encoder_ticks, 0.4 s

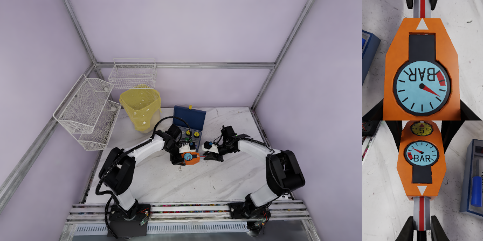R joints 15 92 54 -39 -50 -70, 256 -97 105, -6 77 -64, 100 5 -3, 20. L joints -35 98 69 -46 27 46, 250 33 102, -8 -51 -86, -99 -4 11, 68. Camera -128 64 901, 64 -2 -77, -2 -100 2
2221,3089,2660,1599,1483,1247,20,1649,3161,2837,1520,2354,2575,68

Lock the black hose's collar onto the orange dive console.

2185,3103,2673,1556,1451,1215,0,1638,3142,2829,1547,2320,2575,27
